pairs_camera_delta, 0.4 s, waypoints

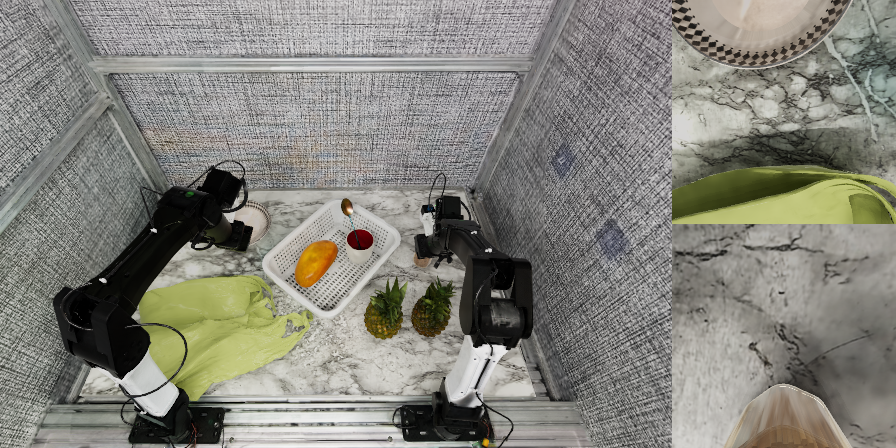R 269 75 975, -6 23 97, 99 -11 8, 50. L -277 42 827, -12 30 95, 98 19 6, 88. Camera 868, 0 -64 -77

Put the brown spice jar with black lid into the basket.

R: position x=-31 y=-81 z=-107 rotation rx=+0.2 ry=+2.3 rz=+3.0 grip=-42 | L: position x=+0 y=+0 z=+0 rotation rx=-0.1 ry=-0.1 rz=+0.0 grip=+1
